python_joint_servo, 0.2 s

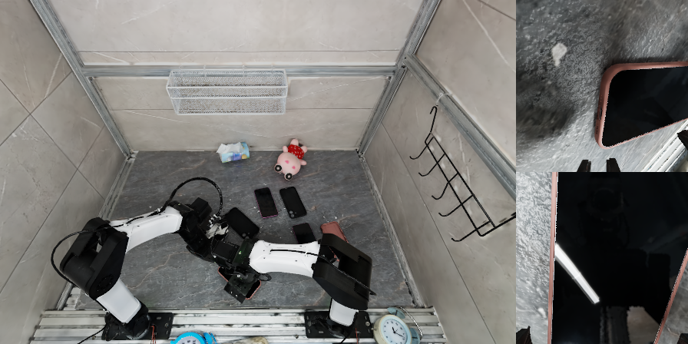R joints 68 100 61 -48 1 11, 122 -20 32, 3 6 -100, 83 -55 -1, 88. L joints -31 97 57 -51 31 3, 190 91 45, -29 -42 -86, -47 -72 51, 12. Camera -117 -57 888, 64 -1 -77, -1 -100 0
right.servo_j([1.182, 1.737, 1.063, -0.834, 0.014, 0.185])
right.gripper.move(0.088)
left.servo_j([-0.543, 1.693, 0.988, -0.892, 0.539, 0.049])
left.gripper.move(0.012)

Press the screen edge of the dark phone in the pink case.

right.servo_j([1.184, 1.764, 1.048, -0.826, 0.017, 0.187])
right.gripper.move(0.089)
left.gripper.move(0.011)
